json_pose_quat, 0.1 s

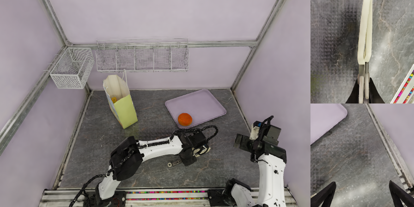R 212 -411 152, 52 -21 -83, -38 -93 0, 96. L 174 -116 65, 8 -23 -97, -94 -35 0, 14. Camera -121 57 881, 64 -1 -77, -2 -100 0
{"right": {"position": [0.212, -0.411, 0.152], "rotation": [0.057, 0.938, -0.184, 0.289], "gripper": 0.096}, "left": {"position": [0.174, -0.116, 0.065], "rotation": [0.073, 0.816, -0.564, 0.102], "gripper": 0.014}}

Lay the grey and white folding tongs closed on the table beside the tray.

{"right": {"position": [0.212, -0.411, 0.151]}, "left": {"position": [0.170, -0.135, 0.058], "rotation": [0.076, 0.800, -0.586, 0.100], "gripper": 0.000}}
